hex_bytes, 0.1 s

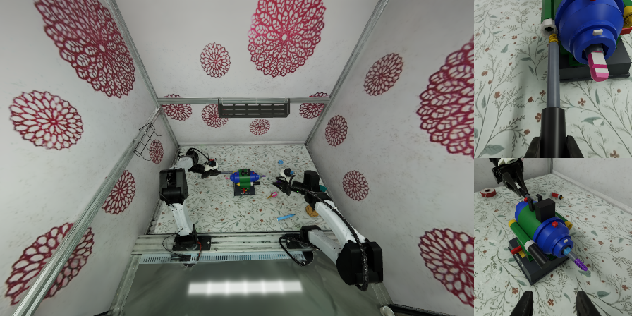R 225 688 409, -78 36 52, 55 0 83, 35. L -142 772 526, 82 57 13, 4 16 -99, 20. Camera 878, 0 76 65, 100 0 0

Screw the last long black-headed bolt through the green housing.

8008008008008008009EA800802808800800800FFF
